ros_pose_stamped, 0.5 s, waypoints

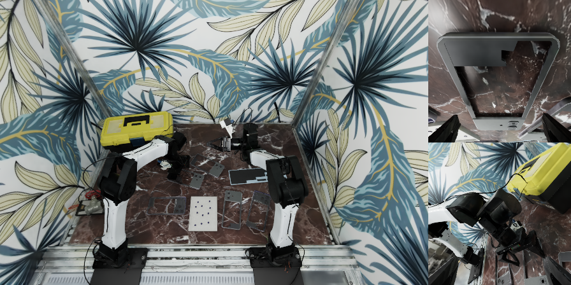R 416 -50 212, 6 100 -4, 65 -7 -76, 93. L 358 86 35, -8 -25 -97, 96 -29 -1, 93. Camera -110 -61 878, 62 -1 -78, -1 -100 0
right_pose: {position: {x: 0.4162, y: -0.0496, z: 0.2119}, orientation: {x: -0.682, y: -0.232, z: -0.261, w: 0.643}}
right_gripper: {position: 0.0930}
left_pose: {position: {x: 0.3585, y: 0.0864, z: 0.0352}, orientation: {x: 0.795, y: 0.592, z: -0.108, w: 0.074}}
left_gripper: {position: 0.0927}

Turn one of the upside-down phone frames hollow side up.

right_pose: {position: {x: 0.4164, y: -0.0496, z: 0.2114}, orientation: {x: -0.682, y: -0.230, z: -0.260, w: 0.644}}
left_pose: {position: {x: 0.3545, y: 0.0885, z: 0.0272}, orientation: {x: 0.803, y: 0.582, z: -0.104, w: 0.076}}
left_gripper: {position: 0.0930}
